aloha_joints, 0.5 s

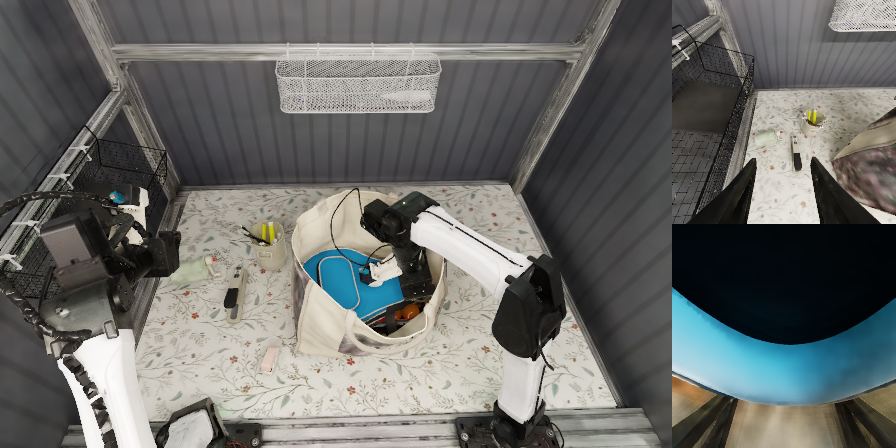R joints 37 110 102 -89 17 -55, 293 -142 152, 7 -31 -95, 100 8 5, 94. L joints 23 55 80 -57 20 13, 262 356 361, 86 -1 -51, -1 -100 0, 54. Camera -137 53 865, 64 -2 -77, -2 -100 0
[0.404, 0.954, 1.392, -1.001, 0.354, 0.220, 0.57, 0.650, 1.921, 1.772, -1.550, 0.302, -0.966, 1.00]

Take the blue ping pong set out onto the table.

[0.404, 0.954, 1.392, -1.001, 0.354, 0.220, 0.57, 0.644, 1.931, 1.772, -1.512, 0.269, -0.987, 1.00]
